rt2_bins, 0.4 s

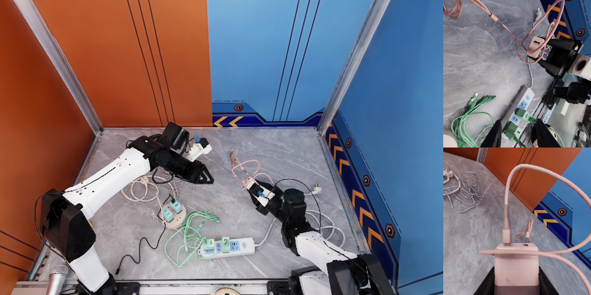R 311 -178 148, 80 55 -24, 59 -64 49, 39. L 295 -12 221, 0 -70 -71, -53 -60 60, 38. Camera -124 -61 875, 65 0 -76, 0 -100 0

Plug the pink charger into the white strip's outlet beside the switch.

0 121 142 136 113 125 170 180 128 119 116 114 118 120 151
